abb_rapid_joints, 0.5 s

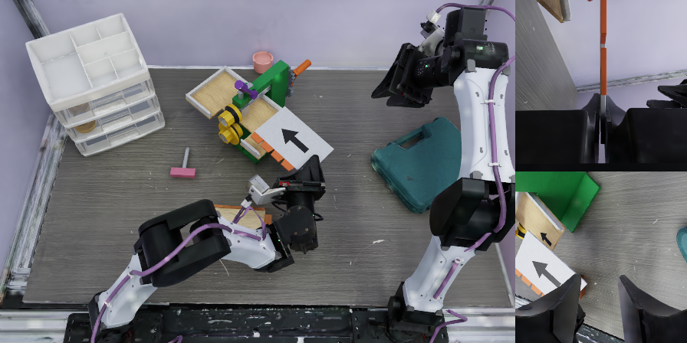R joints -7 107 117 -68 -28 14, 426 -272 275, 52 41 -75, -8 -85 -52, 36. L joints -69 126 67 70 -71 -69, 322 -120 181, 100 4 5, -4 -18 98, 3. Camera -153 4 980, 49 -1 -87, -1 -100 0
T_ROB_R: MoveAbsJ [-7.5,107.4,117.3,-68.2,-27.7,14.1], vmax, fine, tool0;
T_ROB_R: g_MoveTo 36.1;
T_ROB_L: MoveAbsJ [-69.1,126.1,66.5,70.4,-71.0,-69.2], vmax, fine, tool0;
T_ROB_L: g_MoveTo 3.0;

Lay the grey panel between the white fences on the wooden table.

T_ROB_R: g_MoveTo 36.3;
T_ROB_L: MoveAbsJ [-67.6,125.8,64.2,66.7,-69.4,-71.1], vmax, fine, tool0;
T_ROB_L: g_MoveTo 0.0;
